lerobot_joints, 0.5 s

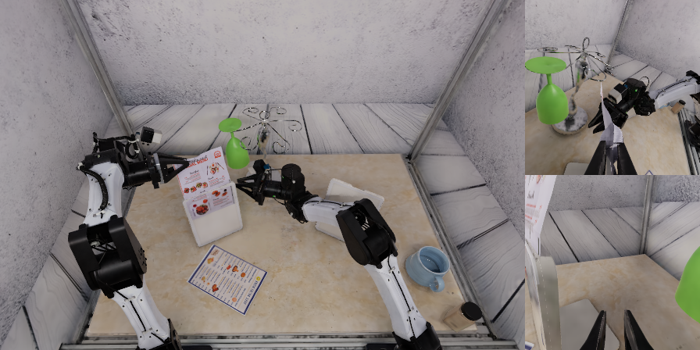R joints 34 142 99 38 -42 -2, 481 140 159, 26 96 -6, 96 -26 -1, 17. L joints 20 111 104 -69 85 56, 419 283 323, 38 -92 -9, -86 -39 33, 8. Camera -131 73 903, 66 -1 -75, -1 -100 0
{"right_j1.pos": 33.5, "right_j2.pos": 141.7, "right_j3.pos": 98.6, "right_j4.pos": 38.3, "right_j5.pos": -42.0, "right_j6.pos": -1.9, "right_grip.pos": 19, "left_j1.pos": 20.4, "left_j2.pos": 110.8, "left_j3.pos": 104.3, "left_j4.pos": -68.9, "left_j5.pos": 84.6, "left_j6.pos": 56.0, "left_grip.pos": 9}

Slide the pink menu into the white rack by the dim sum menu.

{"right_j1.pos": 33.5, "right_j2.pos": 141.7, "right_j3.pos": 98.6, "right_j4.pos": 38.3, "right_j5.pos": -42.0, "right_j6.pos": -1.9, "right_grip.pos": 18, "left_j1.pos": 20.1, "left_j2.pos": 107.1, "left_j3.pos": 98.5, "left_j4.pos": -63.7, "left_j5.pos": 84.1, "left_j6.pos": 55.3, "left_grip.pos": 0}
